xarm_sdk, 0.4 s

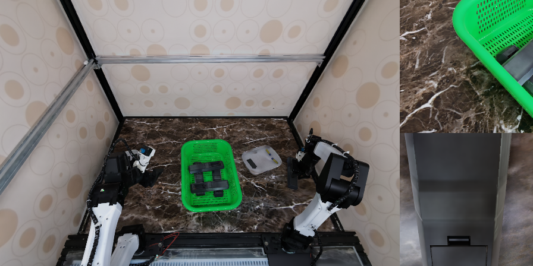R 287 -434 50, -3 1 -100, -30 -96 0, 25. L 247 244 225, 69 -45 -57, -55 -83 -1, 74. Camera -129 65 881, 65 -1 -76, -1 -100 1
right.set_servo_cartesian([286.9, -433.5, 49.9, 179.9, 1.7, -17.2])
right.set_gripper_position(227)
left.set_servo_cartesian([247.4, 244.3, 225.4, -178.9, -55.4, -34.6])
left.set_gripper_position(673)

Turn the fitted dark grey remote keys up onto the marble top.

right.set_servo_cartesian([302.3, -437.2, 58.7, 179.7, -2.2, -17.1])
right.set_gripper_position(695)
left.set_servo_cartesian([247.3, 244.3, 225.3, -178.9, -55.4, -34.5])
left.set_gripper_position(677)
